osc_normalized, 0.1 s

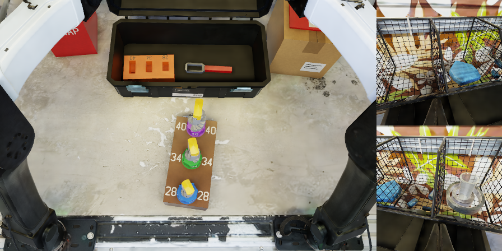R 586 -140 328, 94 18 -28, 19 -98 0, 0. L 590 113 330, 95 -22 -21, -23 -97 1, 0. Camera 4 9 721, 35 -2 -94, -1 -100 2

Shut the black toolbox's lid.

[0.005, 0.001, -0.017, 0.000, 0.001, 0.005, 1.00, 0.004, -0.001, -0.020, 0.004, -0.006, -0.001, 1.00]
